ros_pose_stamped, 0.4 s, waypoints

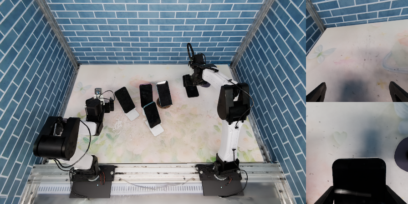R 512 -221 76, 43 5 -90, 12 -99 0, 72. L 384 311 89, 92 13 -37, 8 -99 -14, 93. Camera -132 21 854, 54 -1 -84, -1 -100 0
right_pose: {position: {x: 0.5116, y: -0.2207, z: 0.0759}, orientation: {x: -0.974, y: -0.060, z: -0.220, w: 0.013}}
right_gripper: {position: 0.0716}
left_pose: {position: {x: 0.3841, y: 0.3111, z: 0.0886}, orientation: {x: -0.826, y: 0.005, z: -0.558, w: 0.079}}
left_gripper: {position: 0.0934}

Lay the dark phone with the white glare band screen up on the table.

right_pose: {position: {x: 0.5023, y: -0.2181, z: 0.0307}, orientation: {x: -0.980, y: -0.067, z: -0.189, w: 0.011}}
right_gripper: {position: 0.0471}
left_pose: {position: {x: 0.3842, y: 0.3111, z: 0.0887}, orientation: {x: -0.826, y: 0.005, z: -0.558, w: 0.079}}
